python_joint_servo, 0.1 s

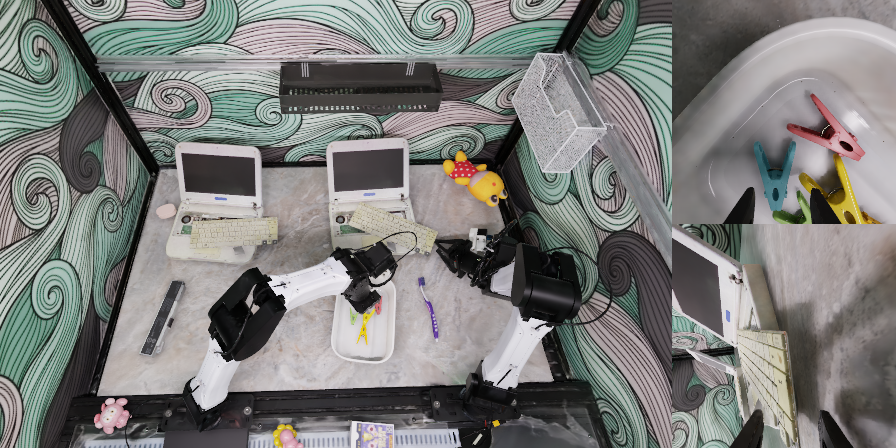R joints -17 116 39 37 -51 53, 408 -294 31, 69 60 -40, -25 -32 -91, 34. L joints -55 121 88 -45 0 0, 256 -59 41, 12 -18 -98, -82 -57 1, 33. Camera -111 33 987, 53 -3 -84, -3 -100 1
right.servo_j([-0.296, 2.024, 0.680, 0.638, -0.893, 0.921])
right.gripper.move(0.034)
left.servo_j([-0.955, 2.105, 1.530, -0.783, 0.008, 0.003])
left.gripper.move(0.033)

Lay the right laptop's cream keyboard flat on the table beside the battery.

left.servo_j([-0.957, 2.095, 1.545, -0.820, 0.003, -0.001])
left.gripper.move(0.034)
